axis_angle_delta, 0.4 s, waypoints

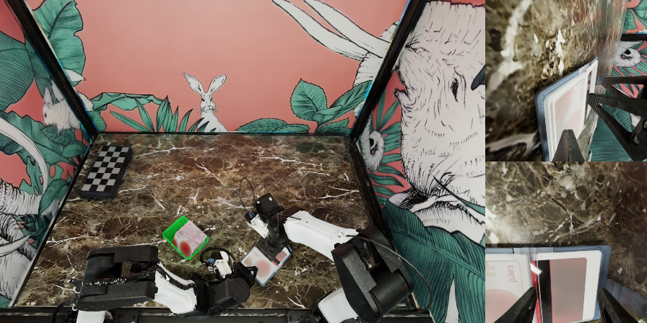R 220 -175 32, 15 5 -99, 71 -70 7, 60. L 145 -117 22, 62 -59 -51, 38 -35 86, 0. Camera -128 -75 881, 63 -1 -77, 0 -100 1

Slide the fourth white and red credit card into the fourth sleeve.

right position: -1.1 -0.2 -0.3; rotation: -0.24 0.79 0.56 2.9; gripper: 6.0
left position: -0.2 0.3 -0.7; rotation: 0.74 0.61 -0.29 1.4
